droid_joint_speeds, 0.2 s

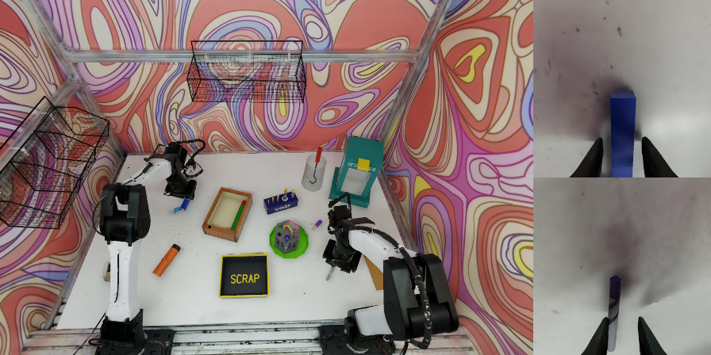R joints 7 80 40 -49 3 36, 204 -289 26, 1 -5 -100, -50 -87 3, 27. L joints -7 136 111 -55 2 7, 496 243 19, 16 -5 -99, -24 -97 1, 32. Camera -124 -49 874, 64 -2 -77, -3 -100 0

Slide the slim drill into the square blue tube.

[0.76, -0.67, -0.52, 0.24, 0.64, 0.70, 0.68, 0.00, 0.00, 0.00, 0.00, 0.00, 0.00, 0.63]
